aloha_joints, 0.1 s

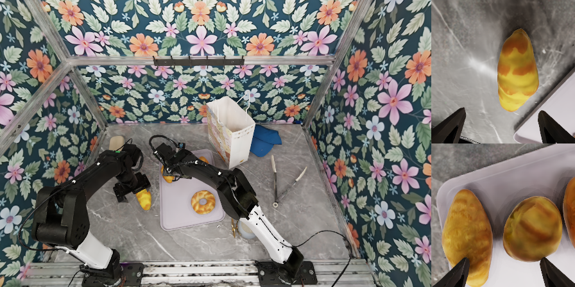R joints 51 143 127 -51 16 52, 402 109 55, 44 11 -89, -6 -99 -15, 80. L joints -7 93 65 -62 1 -41, 275 267 79, -3 0 -100, 55 -84 -1, 82. Camera -124 -52 893, 63 -1 -77, -1 -100 0
[-0.130, 1.632, 1.135, -1.087, 0.017, -0.719, 0.87, 0.890, 2.491, 2.220, -0.892, 0.287, 0.914, 0.84]

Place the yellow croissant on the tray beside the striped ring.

[-0.149, 1.715, 1.138, -0.979, 0.014, -0.695, 0.86, 0.871, 2.417, 2.183, -0.866, 0.297, 0.939, 0.85]
